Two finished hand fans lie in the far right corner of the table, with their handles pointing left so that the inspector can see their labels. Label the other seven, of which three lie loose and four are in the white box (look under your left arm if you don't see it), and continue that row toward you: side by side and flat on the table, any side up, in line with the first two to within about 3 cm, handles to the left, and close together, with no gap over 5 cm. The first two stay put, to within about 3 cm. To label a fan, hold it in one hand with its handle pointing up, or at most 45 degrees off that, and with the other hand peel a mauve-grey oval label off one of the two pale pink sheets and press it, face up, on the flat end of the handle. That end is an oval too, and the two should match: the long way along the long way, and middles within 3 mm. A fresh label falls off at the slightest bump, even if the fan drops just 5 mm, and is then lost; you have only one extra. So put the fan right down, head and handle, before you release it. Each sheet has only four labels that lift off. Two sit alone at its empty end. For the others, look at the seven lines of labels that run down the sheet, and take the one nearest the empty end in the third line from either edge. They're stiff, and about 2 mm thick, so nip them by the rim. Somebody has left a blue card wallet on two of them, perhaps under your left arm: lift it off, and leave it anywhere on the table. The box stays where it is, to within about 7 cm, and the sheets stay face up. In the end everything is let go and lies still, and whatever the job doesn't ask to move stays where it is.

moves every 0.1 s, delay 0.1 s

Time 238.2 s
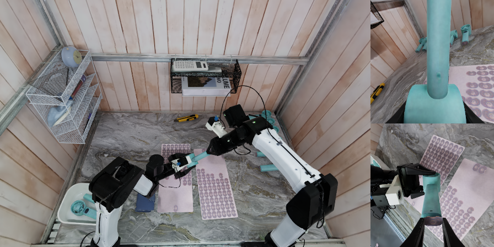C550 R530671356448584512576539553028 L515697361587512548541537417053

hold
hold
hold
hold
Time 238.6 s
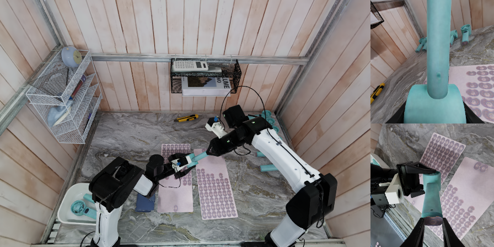C550 R530671355448585511576539553028 L515697361587512548541537417053

hold
R498501500
R497503500
R497503500
R498503501
R500503502
R500503502
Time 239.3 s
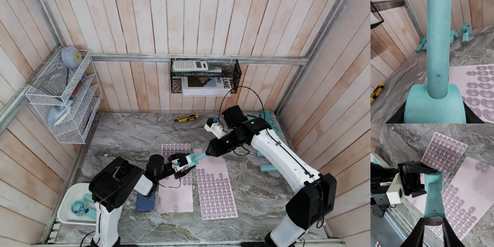C550 R529671354448585511575539553028 L515697361587512548541537417053

R500502502
hold
L501498499
L501498499
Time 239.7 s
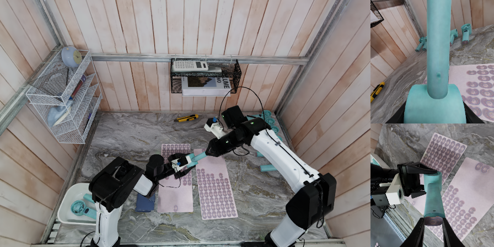C550 R529672355448585511575539553028 L515698361587513548541537417053

L501498499
L501498499
L501498499
L501498499
L501498499
L501498499
L501498499
L501498499
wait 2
R502494503501500501500
R504488506503501501500
R504488506503501501500
R502488505503501501500
R501488505503500501500
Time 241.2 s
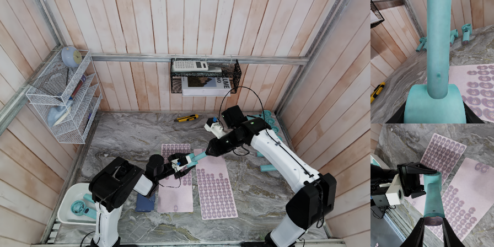C550 R529671355448585512576539553028 L515698361587513549541537417053

R501489505503500501500
R502489505503500501500
R501490504503500502500
R501491504
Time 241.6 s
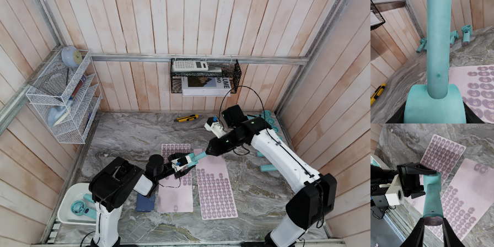C550 R529670355448585513576538553028 L515697361587511548541538417053

R501494503 L499504500
R500494502 L499504500
R499496500 L499504501
R499497499 L499504501
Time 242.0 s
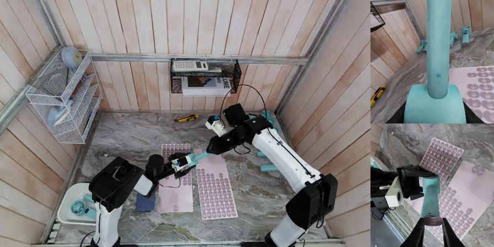C550 R530669356448584514576538553028 L515696361587511548541538417053

R499497499 L499504501
R499498499 L499504501
R498497499 L499504501
R498498498 L499503501
R499498498 L500502500
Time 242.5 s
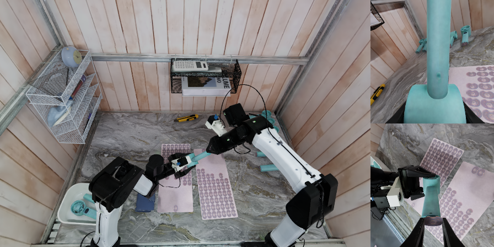C550 R530669357448584514575538554028 L515697361587512548541538417053

R499498498
R500499498
hold
hold
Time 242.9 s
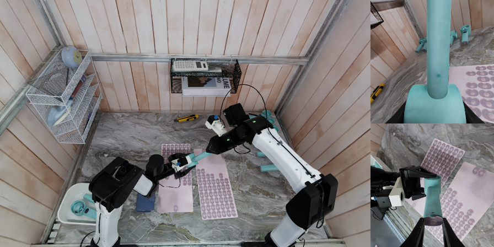C550 R530669357447584514575539554028 L515697361587512548540537416053

hold
hold
R500502499
R500502500
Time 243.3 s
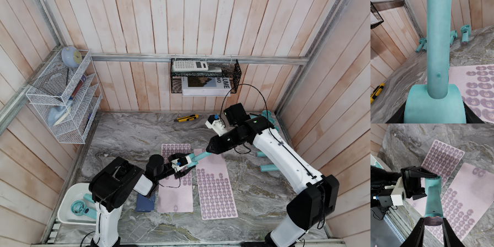C550 R530668356447583515575539554028 L515697361587512548541537417053

R500502500
R501505498498500499500
R501507496497500498500
R501509495497500498500
R501508495497500498500
R502507497497501498500
R502504498
R502504499
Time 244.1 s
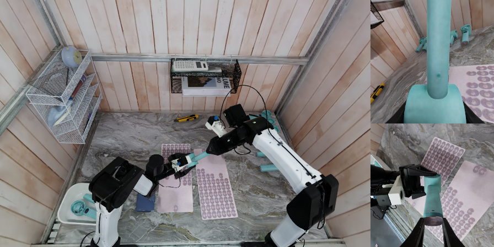C550 R530669356447584514575539553028 L515697361587512548541537417053

R502504499
R501504498
R501504498
R502503499
R502503499
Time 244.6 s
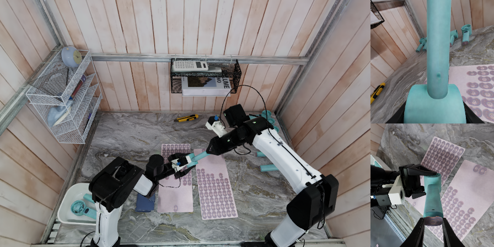C550 R530669356447584513575539553028 L515697361587512548541537417053

R501503500
R501502501
R501502501
R500502501
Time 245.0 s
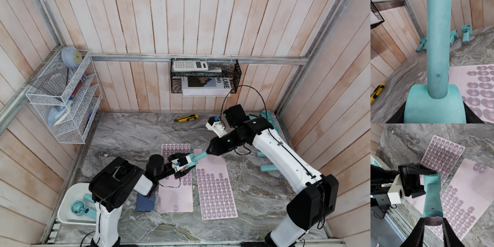C550 R530670355448584513576539552028 L515697361587512548541537417053

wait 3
R498502501
R497502501500499500500
R497503501
R497502501
R497502501
R497502501
R497502500
R497501500
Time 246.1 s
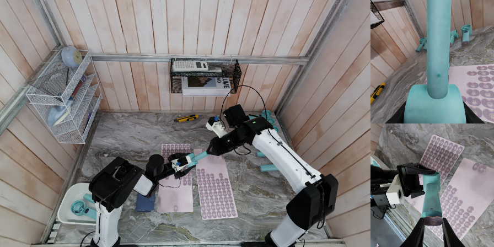C550 R530670355448585513576539552028 L515697361587512548541537417053

R498500501
hold
hold
hold
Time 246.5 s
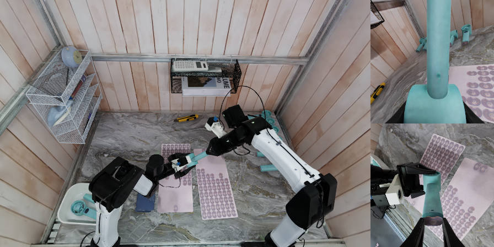C550 R530671355448585512576539552028 L515697361587512548541537417053

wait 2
R499501500
R498504499499499500500
R498504499
R499504498
R499503498
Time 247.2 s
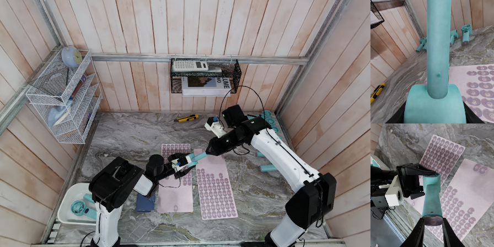C550 R530671356448585512576539553028 L515697361587512548541537417053

R499502498
R499502498
R499502498
R499502498
R499502498
R499502498
R499501498
R499501498
R499501498
R499501498
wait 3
R501494502501500501500
R503487505503501502500
R503487505503501502500
R503487505503501502500
R503487504503501502500
R503487504503501502500
R503487504503501502500
R503487505503501502500
R502488504503501502500
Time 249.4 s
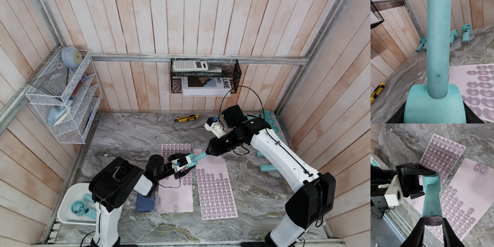C550 R529671356448585512575539553028 L514698361587512548541538417053

R501490503503501501500
R502494502
R503495502
R503495502
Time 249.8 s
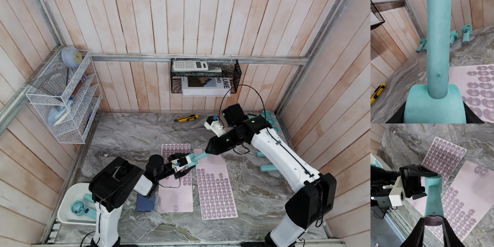C550 R529669356447584513575539554028 L515697361587512548541538417053

R503496501
R502497500
R501498500
hold
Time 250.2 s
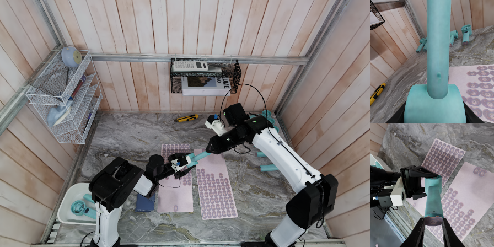C550 R529668356446583514575539554028 L515697361587512548541538417053

R501502501
R501502501
hold
hold
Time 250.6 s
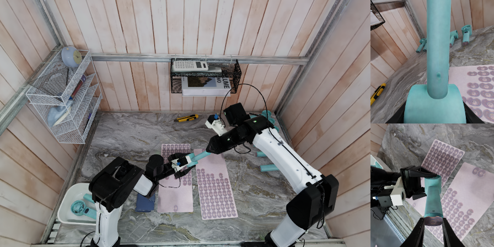C550 R530668356447583515575538554028 L515697361587512548541538417053

hold
hold
hold
hold
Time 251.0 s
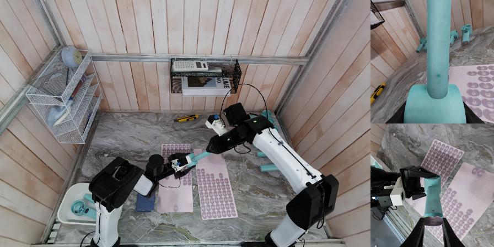C550 R530668357447584515575538554028 L515697361587512548541538417053

hold
R499504498
R499506497498500499500
R500509496
R501508496
R501508497
R500505498
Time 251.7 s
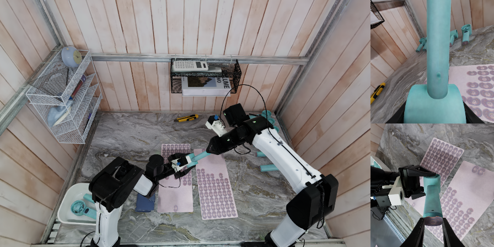C550 R530669356448584514576538553028 L515697361587512548541537417053

R500504498
R500504498
R501504499
R500502499
hold
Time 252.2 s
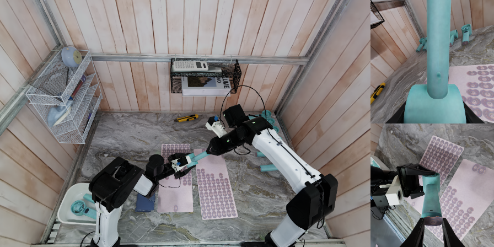C550 R530670356448585513576538552028 L515697361587512548541537417053

hold
hold
hold
hold
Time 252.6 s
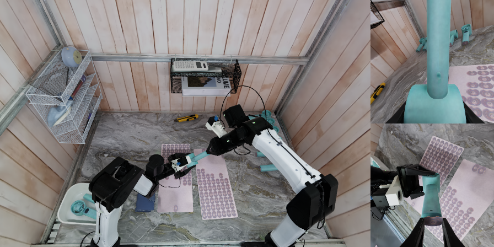C550 R530670356448584514576538553028 L515697361587512548541537417053

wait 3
R499503499498499500500
R497505497
R496507497497498499500
R497506497497498499500
R497505498
R498505498
R498505499
R498505499
R498505499
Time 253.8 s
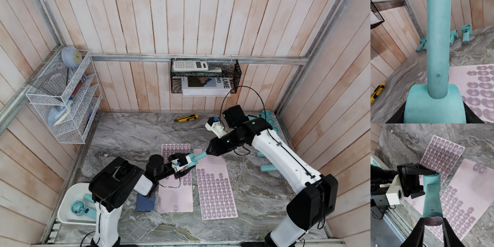C550 R530671355448585513576538553028 L515697361587512548541537417053

R497504500
R497502501
R498500501
R498500500
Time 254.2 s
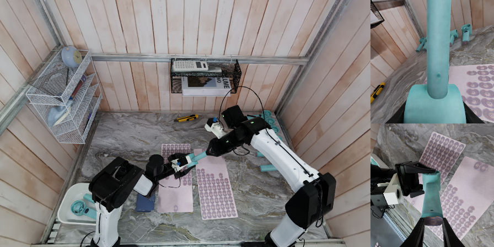C550 R530672355449585511576538552028 L515698361587512548541537417053

R498500500
R498500500
hold
hold
R498500500
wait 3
R500493503502501502500
R502487505504501503500
R502487505504501503500
R502487505504501502500
R504489505504502501500
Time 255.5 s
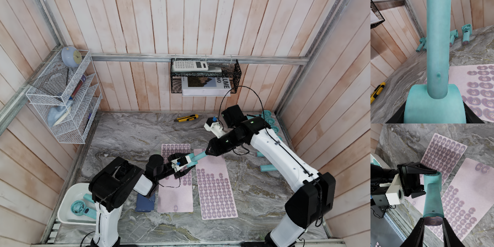C550 R529671355448584511575539553028 L514697361587512548541537417053

R505491504503502500500
R506492503503502500500
R506492503502502500500
R506493502502502500500
R504493501
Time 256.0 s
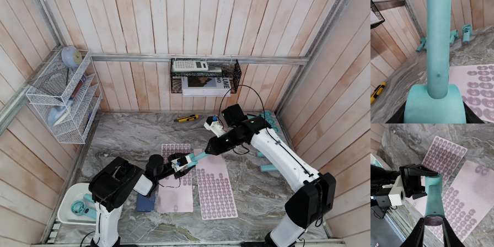C550 R529670356447584512574539554028 L514697361587512549541537417053

R504496500
R504496500
R504496500
R503498500
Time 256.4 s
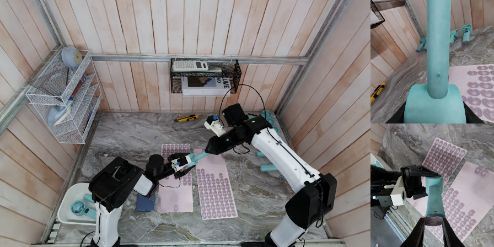C550 R529669356446583513574539554028 L514697361587512549541537417053

R503500500
R502501500
R501502500
hold
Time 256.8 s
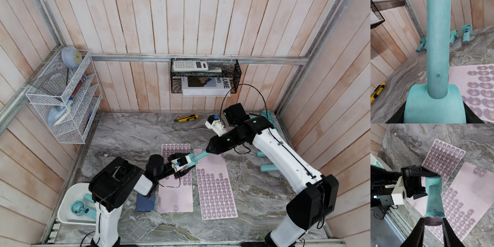C550 R529668356447583514575539554028 L514697361587512549541537417053

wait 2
R500504499
R500507499498500499500
R499510498
R499509498
R499509498
R499509498
R499509498
R499509498
R499507499
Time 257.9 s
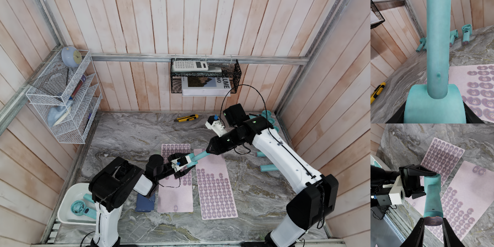C550 R530669356448584514575538553028 L514697361587512549541537417053

R499504500
R499502501
hold
hold
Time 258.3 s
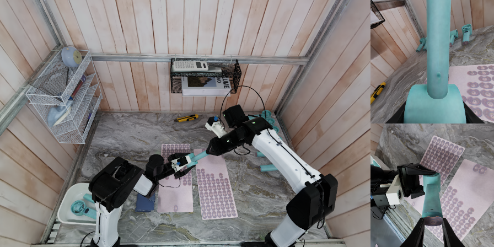C550 R530670356448584513576539553028 L514697361587512549541537417053

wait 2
R499503499498499499500
R497506498
R497506498497499499500
R497506498
R497506499
R497505498
R497504498
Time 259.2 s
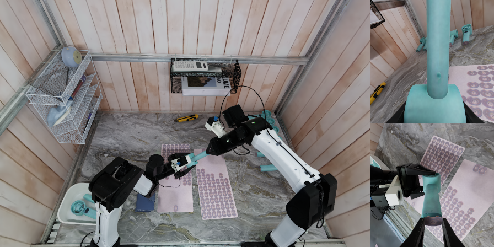C550 R530671356448584513576539553028 L514697361587512549541537417053

R498504498
R498503498
R498502499
R498501499
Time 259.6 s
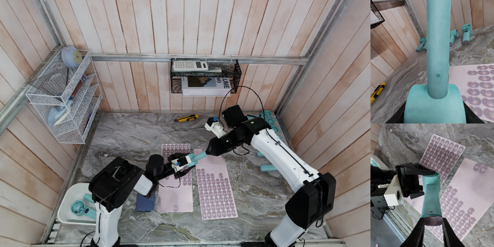C550 R530671356448585512576539552028 L514698361587512548541538417052

R498501499
R498501499
R498501498
R499501498
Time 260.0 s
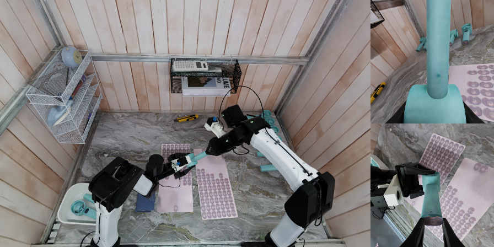C550 R530672356449585512576539552028 L514698361587513548541537417052

R499501499
R499501499
R499501499
R499501499
R499501499
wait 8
R501493502502500501500
R503485506505501502500
R503485506505501502500
R503485506505501502500
R503486505504501502500
R503486505504501502500
R503487505504501502500
R503489505504501502500 L500502500
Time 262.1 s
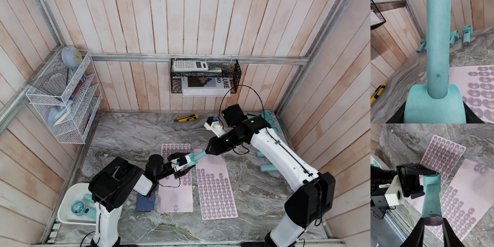C550 R529670356448585512575539553028 L514697362587511549542537417052

R503491504504501501500 L500504500
R502492503503501501500 L500504500
R502492503503501501500 L500504500
R502494502 L500504500
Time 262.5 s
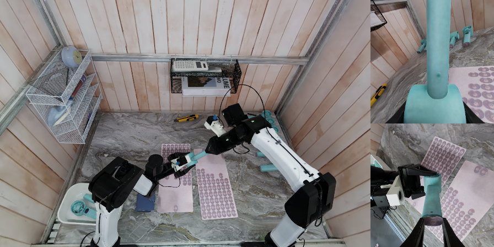C550 R529669356447584513575539554028 L514696362587511549542538417052

R502496502 L500504500
R502500501 L500504500
R501503501 L500504500
R501503501 L500503500
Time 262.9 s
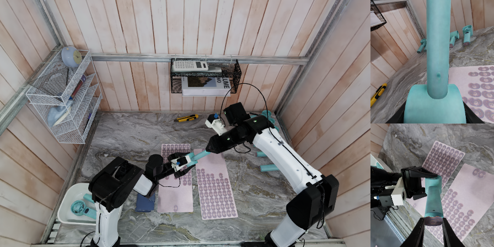C550 R529667357446583515575539554028 L514697362587511549542538417052

R501503500 L500502500
R501503500
R501503500
R501503500
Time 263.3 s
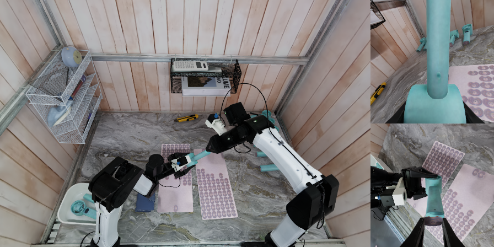C550 R529667357446583515575539554028 L514697362586512549541538417052

R501503500
R500503500
R500503500
R500503500
R500503500
R500503500
R500503500
R500506499498500499500
R500508498
R500511497497500498500
R500513496496500498500
R500510497497500498500
R500509498497500499500
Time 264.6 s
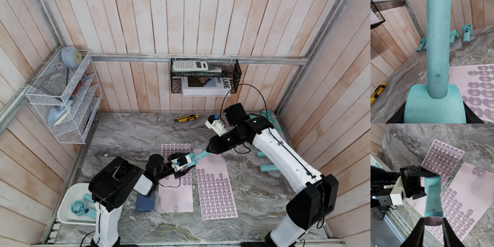C550 R530668357447583514575539554028 L514697362587512549541537417052

R500508498
R500508498
R499507498
R499507498
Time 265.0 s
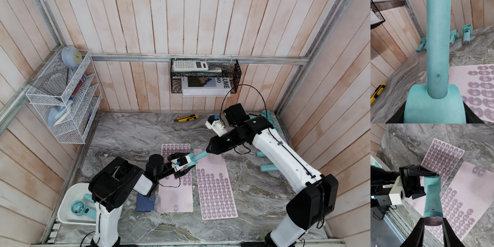C550 R530669356447584514575539553028 L514697362587512549541537417052

R499506499
R500505499
R500502500
hold
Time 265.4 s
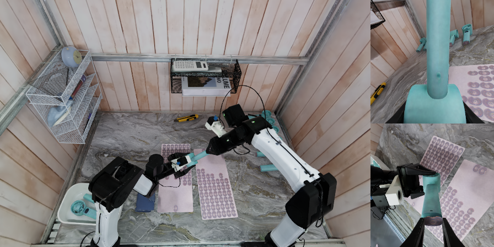C550 R530671356448584513576539553028 L514697362587512549541537417052

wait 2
R498501499499499500500
R496504498
R497503498
R498501499
R498501499
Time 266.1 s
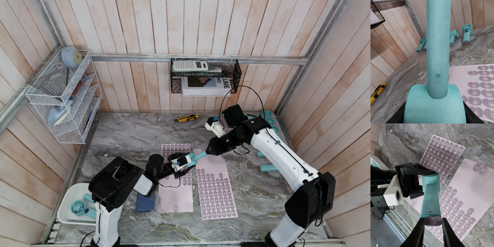C550 R530671356448585512576539552028 L514697362587512549541537417052

R498501499
R498501499
R498501499
R498501499
R498501499
R498501499
R498501499
R499500499
R499500498
R499500498
R499500499
hold
R499500499
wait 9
R501493502502500500500
R503485505504501502500
R503485505504501502500
R502486505504501501500
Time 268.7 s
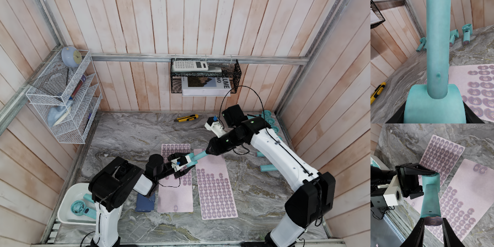C550 R530671356448585512576539552028 L514697362587512549541537417052

R502487505504501501500
R502488506504501501500
R503488506504501501500 L500502499
R503489506504501501500 L500502499
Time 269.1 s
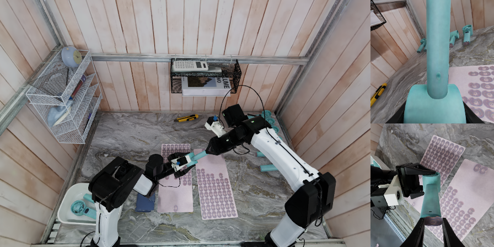C550 R530671356448584512576539552028 L514697362587511549542538417052

R503490506504501501500 L500503499
R504493505503501500500 L499504499
R504495504 L499504499
R503496503 L499504499
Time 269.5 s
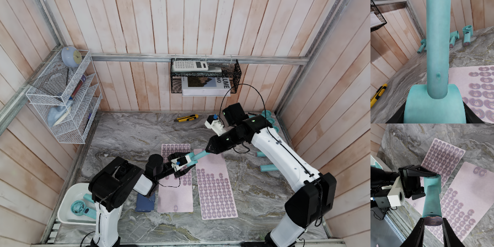C550 R529669357447584513575539553028 L514696362587511549542538418052

R503498501 L500503499
R502499500 L500503499
R502499500 L499503499
R502499500 L499503499
R502499500 L500503499
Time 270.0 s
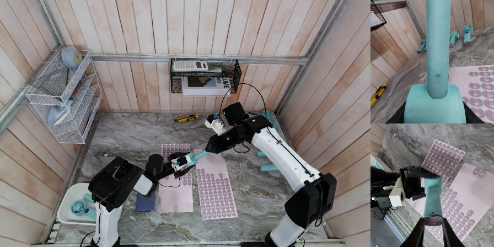C550 R529668357447583514575539554028 L514697362587511549542538417052

R502499500
R502499500
hold
hold
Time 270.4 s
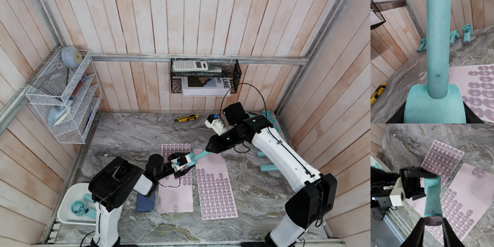C550 R529668357447584515575538554028 L514697362587512549541538417052

hold
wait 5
R500504499
R500506497498500500500
R499508496497500499500
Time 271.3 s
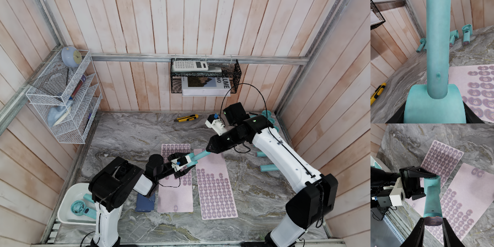C550 R530669357447584515575538554028 L514697362587512549541538417052

R498505497
R498503498
R498503498
R499503498
R499503498
R499502499
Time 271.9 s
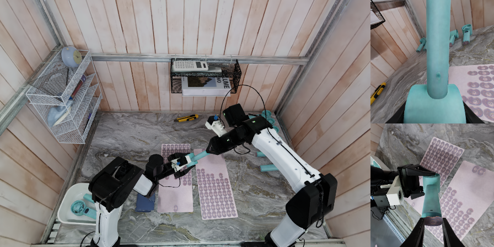C550 R530670356448584513576538553028 L514697361587512549541537417053

hold
hold
hold
R498500500
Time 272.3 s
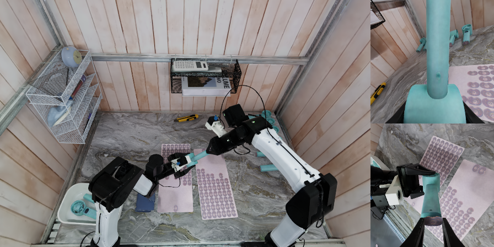C550 R530670356448584513576539553028 L514697361587512549541537417053

R497500499500499500500
R497500499
R497500499
R497500499
R497500499
R498500500
